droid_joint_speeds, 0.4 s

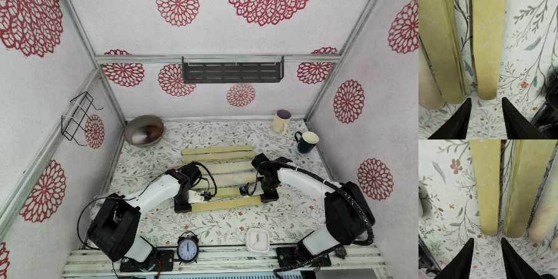R joints 27 92 59 -60 -1 -67, 230 -183 57, -1 -1 -100, 100 7 -1, 46. L joints -33 87 52 -55 0 50, 199 169 49, 1 0 -100, -100 -9 -1, 47. Camera -119 70 892, 63 -2 -77, -3 -100 0

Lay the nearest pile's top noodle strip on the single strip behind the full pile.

[0.00, 0.00, 0.01, 0.00, 0.00, -0.01, 0.50, -0.02, 0.05, -0.10, 0.13, -0.01, 0.01, 0.49]
